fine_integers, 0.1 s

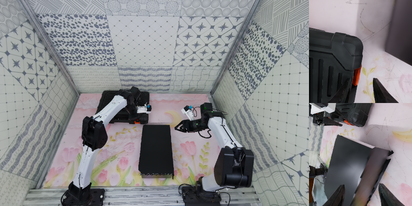R 306 -207 173, 19 72 -67, 32 -69 -65, 49. L 427 45 98, 2 -24 -97, -99 -14 1, 33. Camera -89 -39 894, 63 -3 -78, -3 -100 2
30565,-20741,17256,-23154,-2887,-3896,4932,42667,4476,9828,22333,-19454,2615,3332

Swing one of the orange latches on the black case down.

30551,-20739,17253,-23154,-2879,-3879,5032,42387,4713,7206,22257,-19480,1942,3412
